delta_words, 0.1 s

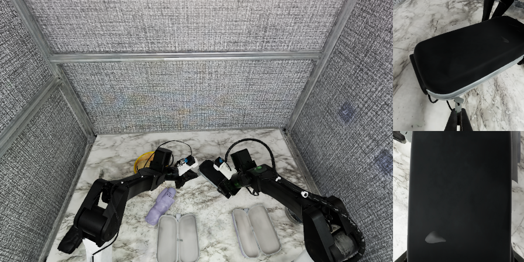R 131 775 426, -37 87 33, 69 2 73, 81. L -3 775 467, 85 47 23, 26 0 -97, 4. Camera 864, 0 72 69, 100 -1 0

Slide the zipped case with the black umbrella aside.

R right 8 up 9 near 11 ccw 14 close 41 L left 12 up 6 near 8 cw 9 tipright 2 close 4
